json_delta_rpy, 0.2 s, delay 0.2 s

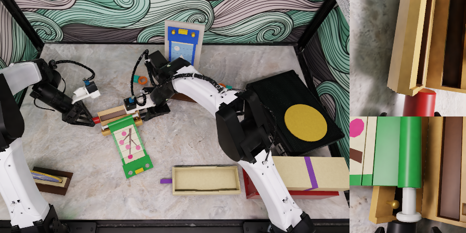R 380 92 34, -16 54 -82, 89 44 11, 39. L 355 279 25, -21 -62 -76, -74 -41 54, 40. Camera 11 -5 708, 47 -1 -88, 0 -100 1

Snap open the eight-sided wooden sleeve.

{"right": {"position": {"x": 0.7, "y": 0.2, "z": 1.4}, "rotation": {"roll": 0.2, "pitch": -0.2, "yaw": -0.1}, "grip": 0.43}, "left": {"position": {"x": 1.7, "y": -0.7, "z": 2.4}, "rotation": {"roll": 3.6, "pitch": -6.8, "yaw": -1.7}, "grip": 0.44}}
